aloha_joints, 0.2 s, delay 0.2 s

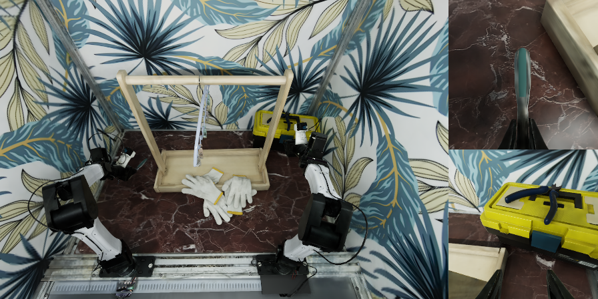R joints -18 89 65 -4 -26 -10, 464 -382 223, 88 16 -45, 15 -99 -5, 46. L joints 21 103 64 -24 27 38, 407 381 64, 53 -28 -80, -42 -91 4, 13. Camera -107 -60 888, 62 -2 -78, -1 -100 2
[0.374, 1.792, 1.109, -0.410, 0.475, 0.670, 0.15, -0.314, 1.559, 1.129, -0.066, -0.452, -0.173, 0.50]

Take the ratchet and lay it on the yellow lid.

[0.494, 1.552, 0.952, -0.566, 0.637, 0.969, 0.00, -0.379, 1.434, 1.039, -0.234, -0.747, -0.432, 0.51]
